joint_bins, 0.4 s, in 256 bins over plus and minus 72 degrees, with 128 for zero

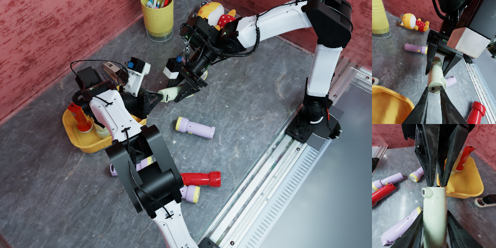R joints 23 99 61 -10 -43 -38, 343 -33 120, 18 81 -56, 98 -20 2, 36. L joints -19 117 94 -51 61 50, 358 23 155, -17 -86 -48, -94 0 33, 18. Camera -27 365 862, 32 -40 -86, -77 -63 0

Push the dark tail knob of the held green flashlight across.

128 128 128 128 129 128 0 125 131 130 127 128 129 48
